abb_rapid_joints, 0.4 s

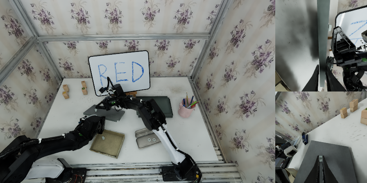R joints 37 147 109 6 -57 7, 390 186 88, -15 95 -27, 85 -1 -52, 4. L joints -40 75 23 17 -19 -104, 299 134 84, 81 -22 -54, 52 -14 84, 13. Camera -146 -66 863, 65 -2 -76, -2 -100 0
T_ROB_R: MoveAbsJ [36.9,147.0,109.4,6.2,-57.4,7.3], vmax, fine, tool0;
T_ROB_R: g_MoveTo 4.5;
T_ROB_L: MoveAbsJ [-39.9,75.2,23.0,17.1,-19.1,-103.9], vmax, fine, tool0;
T_ROB_L: g_MoveTo 13.2;

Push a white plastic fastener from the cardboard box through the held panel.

T_ROB_R: MoveAbsJ [37.4,147.8,109.9,6.4,-56.7,8.0], vmax, fine, tool0;
T_ROB_R: g_MoveTo 4.6;
T_ROB_L: MoveAbsJ [-40.0,75.0,23.8,15.9,-19.0,-104.2], vmax, fine, tool0;
T_ROB_L: g_MoveTo 0.0;
